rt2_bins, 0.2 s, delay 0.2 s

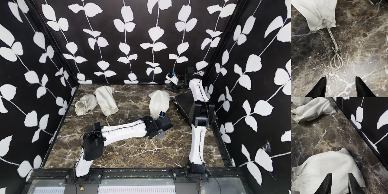R 538 -213 183, 32 76 -57, 92 -39 -2, 25. L 228 -123 116, 40 -19 -89, -44 -90 0, 49. Camera -120 -39 877, 63 -1 -77, -1 -100 1

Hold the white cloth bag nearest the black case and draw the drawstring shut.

0 128 128 128 128 128 128 187 128 128 128 128 128 128 115
